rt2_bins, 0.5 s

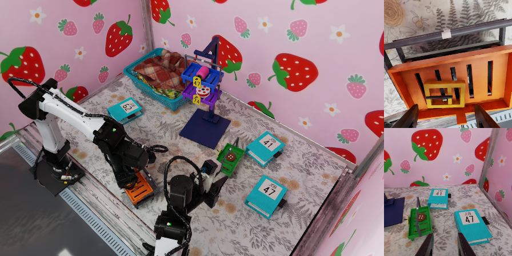R 252 -274 228, 98 -9 -17, -10 -100 0, 29. L 100 14 90, 3 -2 -100, -42 -91 1, 66. Camera -173 -534 1025, 49 43 -76, 65 -76 -1

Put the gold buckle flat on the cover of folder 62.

0 128 128 128 128 128 128 175 128 128 121 128 128 128 79
